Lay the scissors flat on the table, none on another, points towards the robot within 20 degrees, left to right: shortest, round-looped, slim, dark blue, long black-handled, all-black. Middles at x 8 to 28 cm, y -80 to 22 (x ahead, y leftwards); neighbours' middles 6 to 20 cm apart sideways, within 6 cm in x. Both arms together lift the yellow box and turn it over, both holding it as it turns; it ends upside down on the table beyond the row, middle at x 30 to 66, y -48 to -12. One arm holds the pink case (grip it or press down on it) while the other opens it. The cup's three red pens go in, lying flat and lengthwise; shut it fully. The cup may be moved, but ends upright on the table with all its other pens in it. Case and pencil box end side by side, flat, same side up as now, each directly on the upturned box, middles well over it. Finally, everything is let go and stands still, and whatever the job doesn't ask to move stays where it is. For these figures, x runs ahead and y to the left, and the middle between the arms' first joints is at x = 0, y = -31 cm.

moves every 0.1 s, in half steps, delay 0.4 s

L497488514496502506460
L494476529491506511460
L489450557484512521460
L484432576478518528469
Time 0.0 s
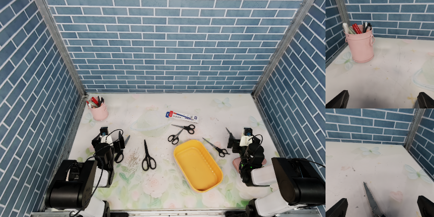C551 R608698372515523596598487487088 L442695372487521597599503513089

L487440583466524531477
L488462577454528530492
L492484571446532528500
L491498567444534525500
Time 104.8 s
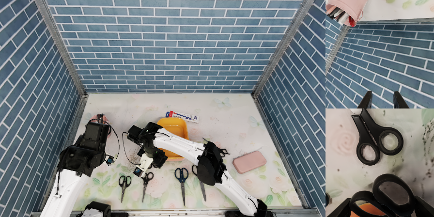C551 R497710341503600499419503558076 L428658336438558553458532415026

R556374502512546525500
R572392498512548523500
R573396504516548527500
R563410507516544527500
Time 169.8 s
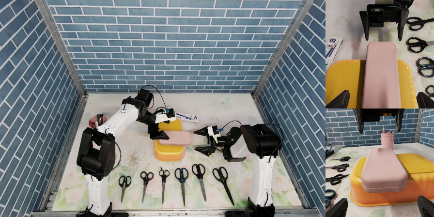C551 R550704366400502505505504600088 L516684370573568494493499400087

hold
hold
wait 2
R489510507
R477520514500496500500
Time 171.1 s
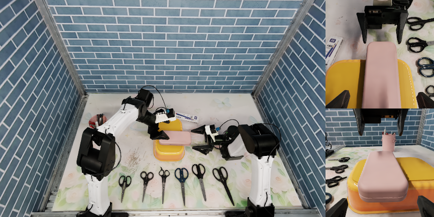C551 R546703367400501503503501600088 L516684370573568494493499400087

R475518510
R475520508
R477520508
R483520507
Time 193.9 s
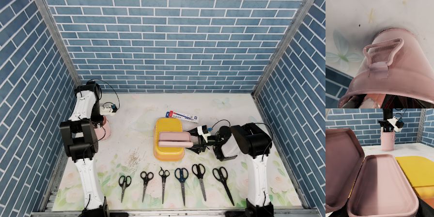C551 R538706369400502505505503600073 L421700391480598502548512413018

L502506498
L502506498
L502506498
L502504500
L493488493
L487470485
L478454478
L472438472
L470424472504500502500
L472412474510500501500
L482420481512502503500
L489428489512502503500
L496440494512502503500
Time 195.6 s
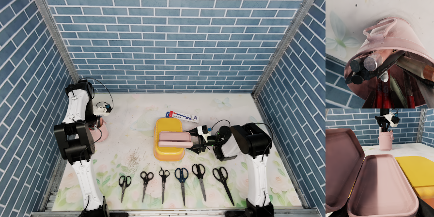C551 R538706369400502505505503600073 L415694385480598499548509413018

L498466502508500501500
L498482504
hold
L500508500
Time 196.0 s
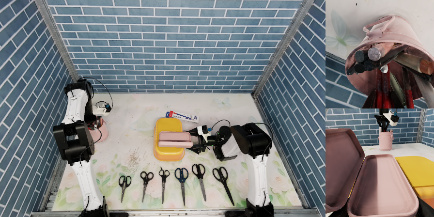C551 R538706369400502505505503600073 L415692385480598501548511413018

L500510500
L500510502
L500510502
L500510502
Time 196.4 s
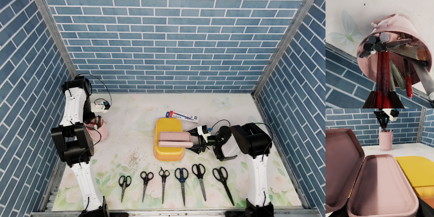C551 R538706369400502505505503600073 L415687385479598504548514413018

L500510502
L500510502
L500508502
L502508502
L500508502
L500508502
L502506502
L502504502
hold
L500500500
hold
L493484491504500502500
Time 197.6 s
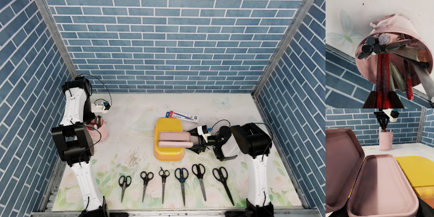C551 R538706369400502505505503600073 L415688385479598503548513413018

L486468481508500503500
L480450472512500503500
L477428468516500505500
L477412468523502506500
L481416463521502506500
L483426461519502507500
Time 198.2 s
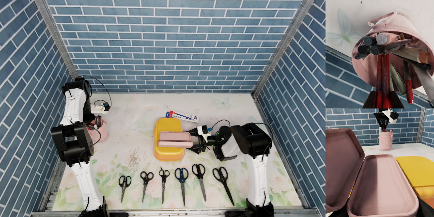C551 R538706369400502505505503600073 L414689384480598502548512413018

L483432461517502507500
L483434461514502505500
L483432463512504505500
L490426473510504503500
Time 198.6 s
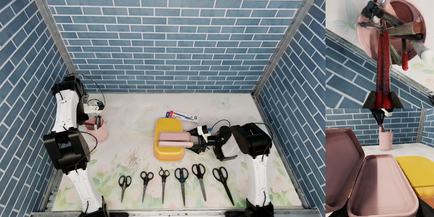C551 R538706369400502505505503600073 L409679378477597510549520415018

L498422480506504502500
L505420488506504502500
L507436489
L533470485498506494500
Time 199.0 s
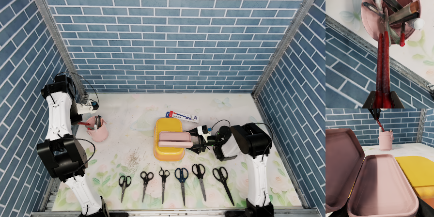C551 R538706369400502505505503600073 L406672373476596515548525416018

L559492485495510486500
L583496487497514482500
L604494492500516478500
L609488489504516478500
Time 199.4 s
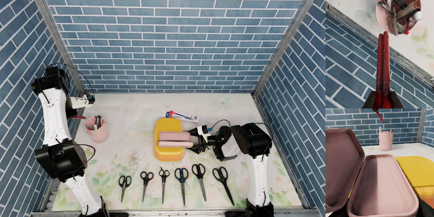C551 R538706369400502505505503600073 L406660373474594520547531417018

L585482485507510481500
L583476483509508481500
L587478485508510479500
L601486488506514475500
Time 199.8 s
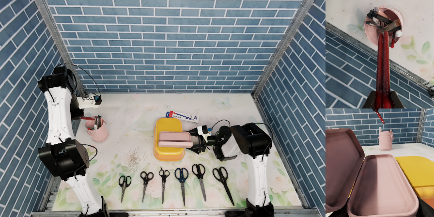C551 R538706369400502505505503600073 L418663373485597518542523412018

L583486489506512479500
L583488489506510477500
L585490489506510475500
L600492490508514473500
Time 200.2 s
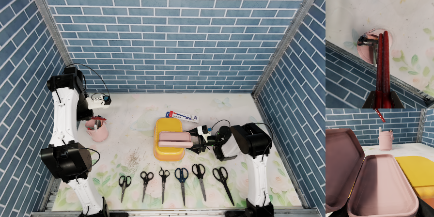C551 R538706369400502505505503600073 L429662373494598520539521410018

L584488493508512477500
L584490493510512477500
L586492495510512475500
L598498494508514471500
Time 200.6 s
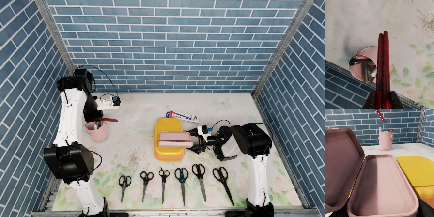C551 R538706369400502505505503600073 L442664372507598518534515407018

L582492497510512475500
L580494498510512473500
L584498497510512473500
L598500496510516469500
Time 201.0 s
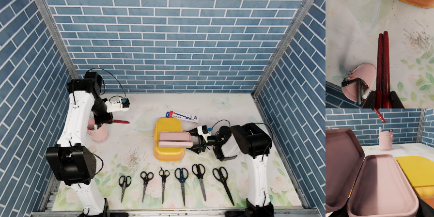C551 R538706369400502505505503600073 L453667371517597517530512405018

L582494497510512475500
L580496500510512473500
L582500499510512471500
L594506496507516467500
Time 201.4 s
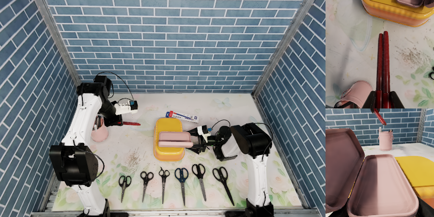C551 R538706369400502505505503600073 L464671371528595515525508403018

L580498498508512473500
L580498500510512471500
L584506501508512471500
L594516498506516469500
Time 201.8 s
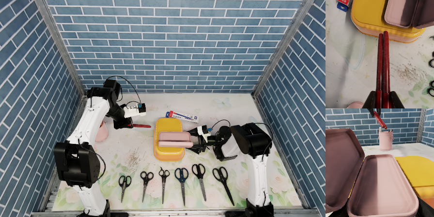C551 R538706369400502505505503600073 L475676371539591512519505402018

L578506500506512473500
L579512504504512472500
L581524504502512472500
L590538501500514470500
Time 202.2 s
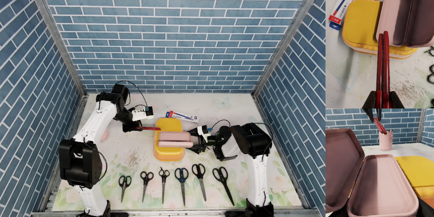C551 R538706369400502505505503600073 L486680370549586510513504401018

L576528500500512476500
L576524502500512474500
L575520506502512474500
L576524502500512474500
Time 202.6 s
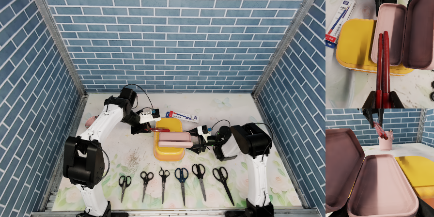C551 R538706368400502505505503600073 L496684370559581507508504400018

L570526496498512476500
L554512498500508480500
L546504498501506482500
L542502499501506484500
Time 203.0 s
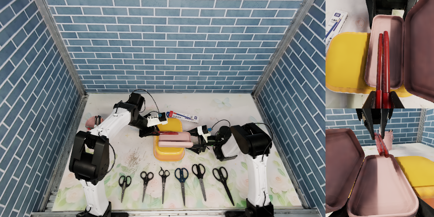C551 R538706368400502505505503600073 L506691370566575503502502400018

L540504495499506486500
L536508493497506488500
L531506491497506490500
L529504492497506490500
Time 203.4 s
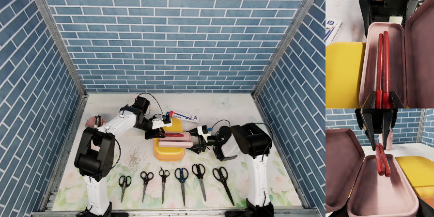C551 R538706368400502505505503600073 L512695371571571500499501400018

L529504492497506490500
L529504492497506488500
L525500492499506490500
L521496490499504492500
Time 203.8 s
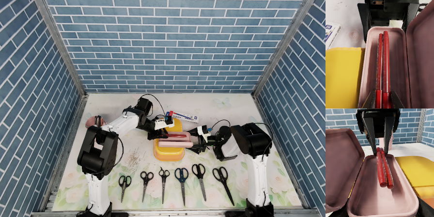C551 R538706368400502505505503600073 L516698371573569499498501400017

L517494491499504492500
L515494491498504494500
L515492491498504494500
L515494491498504494500
